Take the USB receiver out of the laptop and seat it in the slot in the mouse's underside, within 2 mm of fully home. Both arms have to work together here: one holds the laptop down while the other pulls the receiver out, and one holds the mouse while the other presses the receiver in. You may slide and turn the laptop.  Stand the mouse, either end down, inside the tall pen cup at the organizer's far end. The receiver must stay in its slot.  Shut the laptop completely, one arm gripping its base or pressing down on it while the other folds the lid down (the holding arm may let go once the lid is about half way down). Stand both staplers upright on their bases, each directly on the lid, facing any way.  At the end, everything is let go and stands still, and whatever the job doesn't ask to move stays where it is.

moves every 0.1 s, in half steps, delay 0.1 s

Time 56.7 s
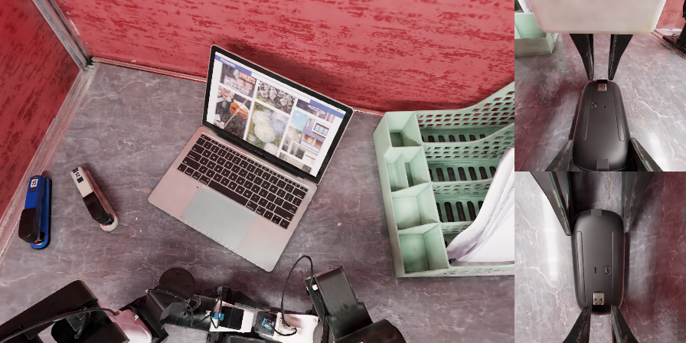C567 R524681250479598505521500598023 L505687253595525483483499402051

hold
hold
R501502498500500498486
R501504498500500500486
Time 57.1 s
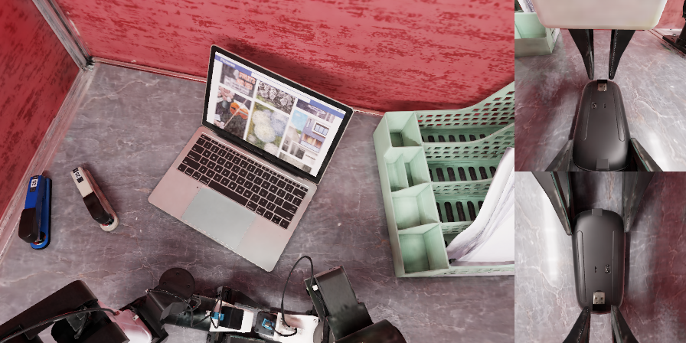C567 R524681250479598505521500598012 L505687253595525483483499402051

R501504498500500500493
R500506498
R501512496
R501516496
R501522496
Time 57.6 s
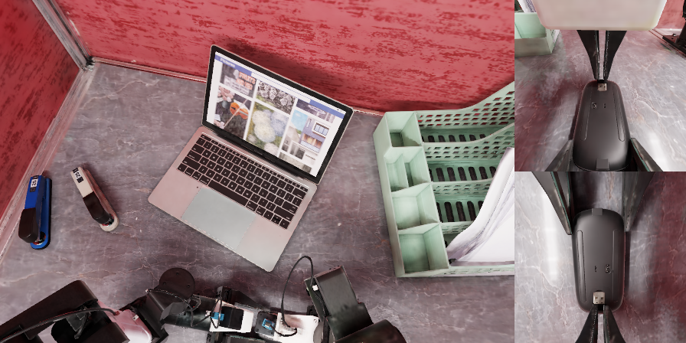C567 R525682249479598504521500598008 L505687253595525483483499402051

R501526498
R504532493495500497500
R507538486493500496500
R510542481488500493500
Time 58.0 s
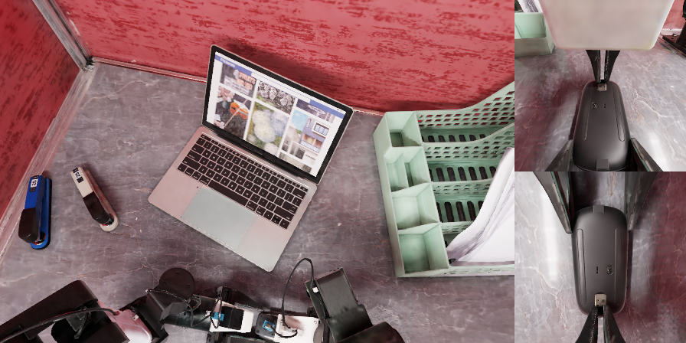C567 R525683249479598505521500598008 L505687253595525483483499402051

R513546476486500491500
R516550472483500490500
R519552467483500488500
R517548467483500490500
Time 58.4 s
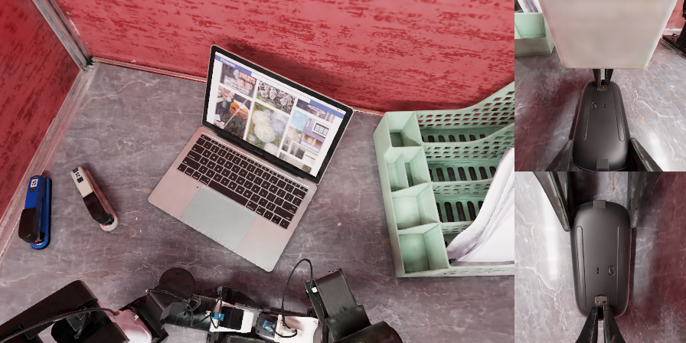C567 R525684249480598504521500598008 L505687253595525483483499402051

R517548467483500490500
R508532482490500494500
R501518494496500499500
R501496498498500500500
R500476500500500502500
R504452499
R504430501
R502442501
